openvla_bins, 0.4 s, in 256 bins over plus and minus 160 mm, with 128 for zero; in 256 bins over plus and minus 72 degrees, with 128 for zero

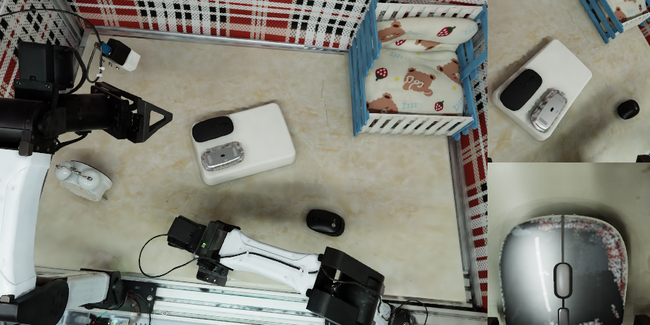R -59 229 872, -3 33 94, 26 -91 33, 80. L -171 -96 646, 65 -14 74, 73 37 -57, 86. Camera 919, 2 -34 -94

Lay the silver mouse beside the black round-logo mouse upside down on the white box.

128 128 128 128 128 128 235 128 128 128 128 128 128 253
